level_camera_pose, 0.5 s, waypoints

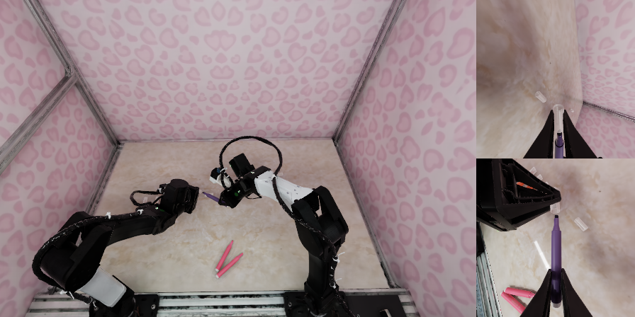R -65 782 444, -60 80 5, 48 31 82, 14. L -173 786 495, 26 57 78, 26 -82 51, 14. Camera 881, 0 77 64, 100 1 0
R484696361440580505548531582014 L457697374526557578526418551014

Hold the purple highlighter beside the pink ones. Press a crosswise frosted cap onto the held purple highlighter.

R483695361439579506548531582009 L464696370528556578527418550009
